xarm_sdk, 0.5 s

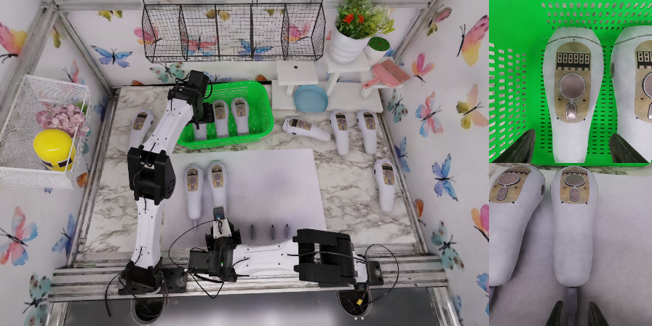R 163 90 46, 81 8 -59, 12 -99 2, 20. L 539 178 95, 39 5 -92, 12 -99 -1, 69. Camera -39 40 894, 44 -3 -90, -3 -100 2
right.set_servo_cartesian([162.5, 90.5, 46.0, 178.0, -54.1, 8.3])
right.set_gripper_position(179)
left.set_servo_cartesian([538.6, 178.3, 95.1, -179.6, -23.0, 6.6])
left.set_gripper_position(610)

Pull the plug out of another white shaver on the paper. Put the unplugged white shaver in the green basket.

right.set_gripper_position(182)
left.set_servo_cartesian([472.7, 159.9, 138.0, -179.3, -21.0, 6.1])
left.set_gripper_position(618)
